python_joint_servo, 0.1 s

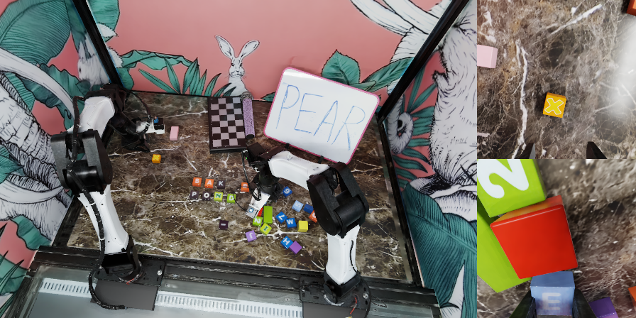R joints 38 115 76 -52 1 -117, 282 -86 19, -1 -1 -100, 43 90 -1, 28. L joints 15 118 99 -70 20 88, 398 345 109, 8 -33 -94, -97 -26 1, 40. Camera -140 -20 920, 54 4 -84, 10 -100 2
right.servo_j([0.663, 2.000, 1.327, -0.911, 0.011, -2.045])
right.gripper.move(0.028)
left.servo_j([0.260, 2.058, 1.723, -1.219, 0.344, 1.538])
left.gripper.move(0.040)

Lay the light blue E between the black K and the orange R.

right.servo_j([0.664, 1.958, 1.311, -0.909, 0.011, -2.045])
right.gripper.move(0.000)
